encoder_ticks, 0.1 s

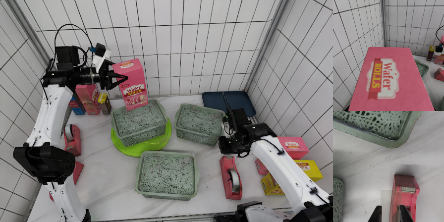R joints 8 69 60 -61 2 7, 256 -274 155, 33 2 -94, 1 -100 -2, 22. L joints -3 114 131 -46 65 30, 467 133 413, 32 -92 -21, -95 -32 -4, 62. Camera -94 -15 818, 66 -2 -75, -6 -100 -2
2139,2833,2730,1353,2068,2133,22,2016,3347,3537,1520,2783,2389,62

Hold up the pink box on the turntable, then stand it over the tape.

2202,2850,2755,1364,2093,2171,16,2027,3330,3550,1467,2775,2372,52
